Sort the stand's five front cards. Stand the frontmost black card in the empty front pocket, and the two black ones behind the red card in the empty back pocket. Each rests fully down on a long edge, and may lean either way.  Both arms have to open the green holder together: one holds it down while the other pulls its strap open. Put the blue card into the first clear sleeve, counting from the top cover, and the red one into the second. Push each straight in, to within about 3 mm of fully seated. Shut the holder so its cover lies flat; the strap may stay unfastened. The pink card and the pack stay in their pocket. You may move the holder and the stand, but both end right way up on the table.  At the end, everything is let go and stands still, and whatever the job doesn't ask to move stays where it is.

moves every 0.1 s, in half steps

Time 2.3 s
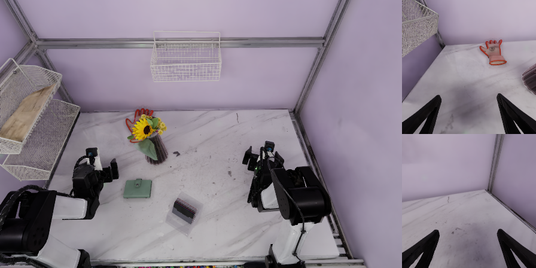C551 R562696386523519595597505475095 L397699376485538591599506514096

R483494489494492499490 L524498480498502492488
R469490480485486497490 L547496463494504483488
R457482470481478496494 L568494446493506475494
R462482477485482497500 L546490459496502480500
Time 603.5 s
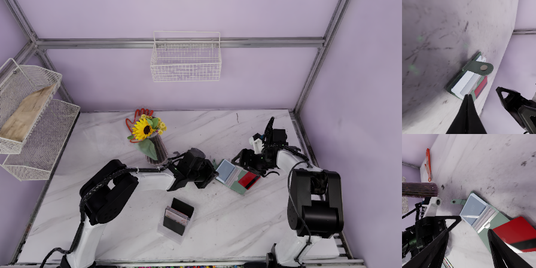C551 R534700371440572534577564501063 L514713368568564536552424538000

R535522462500458461500
R533526462499458459500
R533532464497458460508
R532536467497458460508
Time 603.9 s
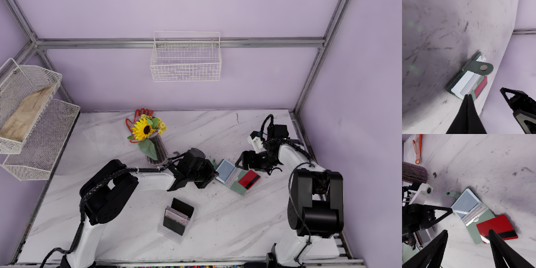C551 R539700369448580529585548520068 L514713368568564536552424538000

R530538467497458460511
R530538467497458460507
R530536469497458460509
R527534472500456461506
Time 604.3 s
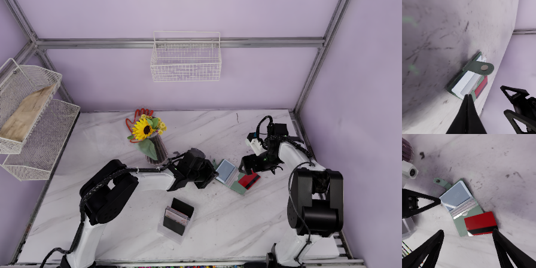C551 R544702367459588524587530538081 L514714368568564536552424538000

R525532472500456461509
R523532473498460464506
R519528475496468470500
R519524475496470472506
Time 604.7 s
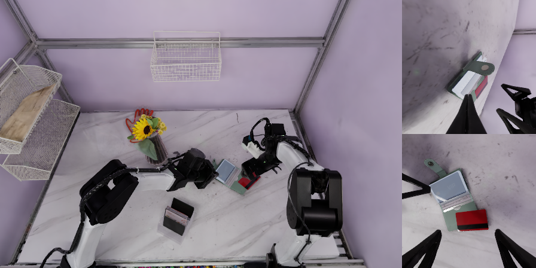C551 R547704366469593522583514554089 L514714368567565536552424538000

R519522475496470470506
R515522476496472474500
R513520475495476478500
R513518475496480480500
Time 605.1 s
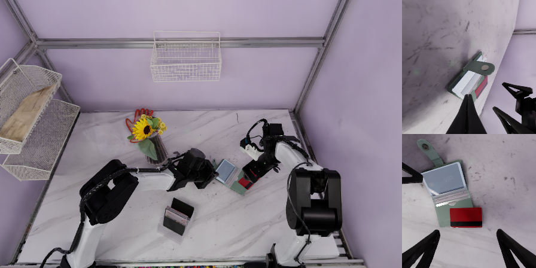C551 R549705366477595521576504564093 L514714368567565536552424538000

R509518476493486485500
R503516475492490490500
R501514475492494493500
R499514476491496496500
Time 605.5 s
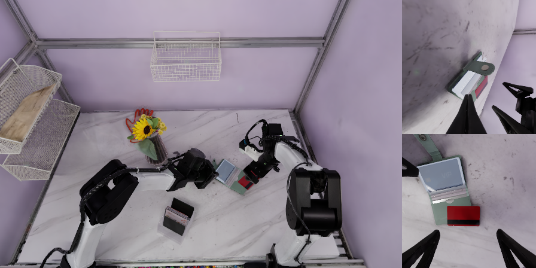C551 R550705366480596521574500567093 L514714368567565536552424538000

R499514476491498498500
R499514476491498498500
R499514476491498498500
R498508482494498499500
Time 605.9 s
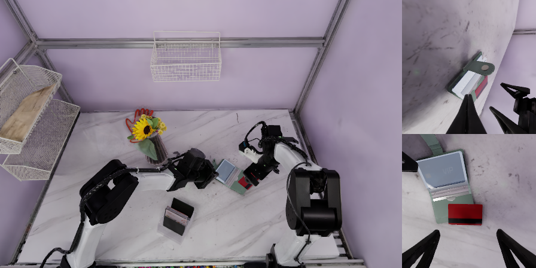C551 R550707364481596519573501568093 L514714368567565536552424538000

R499504488
R499500494
hold
hold
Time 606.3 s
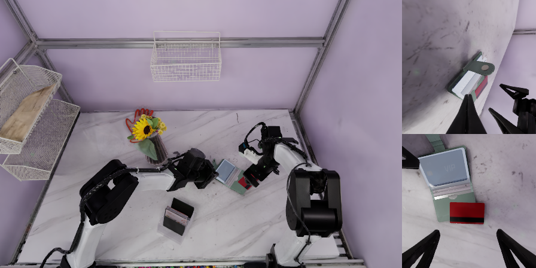C551 R550707363481597518573502568093 L514714368567565536552424538000

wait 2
R489502504497516503500 L502496498500500500508
R479502509493532506500 L502494498
R472504512490544508495 L502490500
R471504518488554509495 L500488500
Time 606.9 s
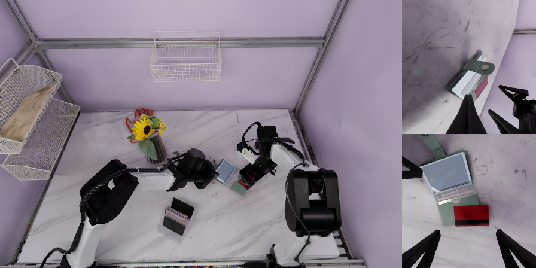C551 R546707362481597517580506560090 L514714368568565536552424538000

R474506524488558509495 L498486500
R473506528488562509495 L498484498
R473510526486562509495 L496482499
R473510526486562509495 L493482497
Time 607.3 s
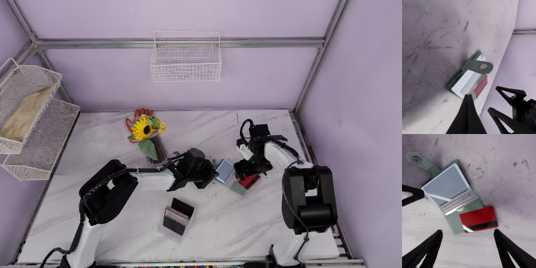C551 R542707364481597516592512537083 L514713368568564536552424538000

R473510528486562509495 L491486496
R473510528488564509495 L490490494
R469512529488564509495 L489492494
R468514530488564509495 L489492494
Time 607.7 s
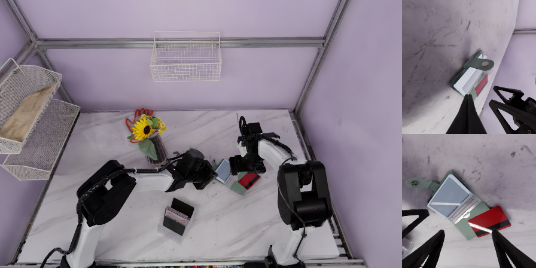C551 R536708366481597515598517511076 L512713366567565535553424539000

R464516534488562509500 L491490496
R463518537488562509500 L491488498
R461520537488562511500 L494486499
R461522535488562511500 L494486499
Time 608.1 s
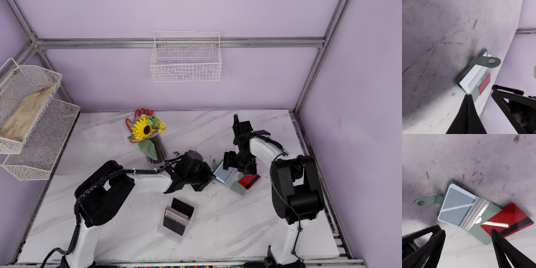C551 R530710368481597513596521483074 L511714365567566535554425540000

R472518531493548508500 L497484503
R474516532495546505495 L497484503
R475514534495542505495 L497484505
R473514537495540505500 L497484505
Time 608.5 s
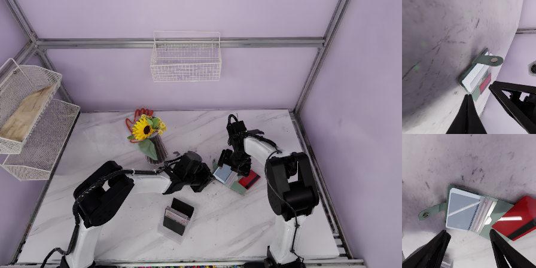C551 R526711369481597513590523464070 L510714364566566535554425540000

R482514530497530505500 L497482505
R489518525497528503500 L497482505
R491520524498526502500 L497484507
R489524525498526502500 L499486506
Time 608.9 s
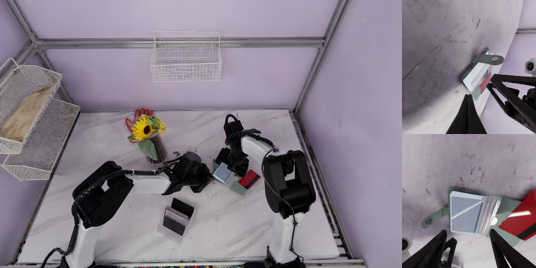C551 R524712370481597513585523453070 L510714364567566535553425540000

R489524525498522502500 L499486506
R493524524498518502500 L499488504
R496526521498516502500 L497488505
R496522521500512502500 L499486506
